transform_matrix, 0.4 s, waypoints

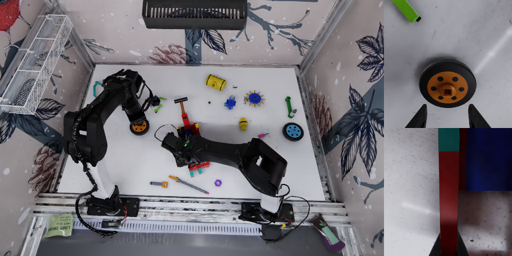R 205 19 27, 25 7 -96, 30 -95 1, 12. L 358 242 75, 1 0 -100, -86 -52 -1, 46. Camera -100 -22 908, 45 3 -89, 4 -100 -1
right matrix: 0.920 0.298 0.253 0.205 0.289 -0.954 0.073 0.019 0.263 0.006 -0.965 0.027; gripper: 0.012
left matrix: 0.516 -0.856 0.010 0.358 -0.856 -0.516 0.002 0.242 0.003 -0.009 -1.000 0.075; gripper: 0.046

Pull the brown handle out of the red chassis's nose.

right matrix: 0.900 0.372 0.227 0.206 0.364 -0.928 0.078 0.010 0.240 0.012 -0.971 0.077; gripper: 0.000
left matrix: 0.457 -0.887 0.064 0.332 -0.865 -0.460 -0.202 0.227 0.209 0.037 -0.977 0.084; gripper: 0.040
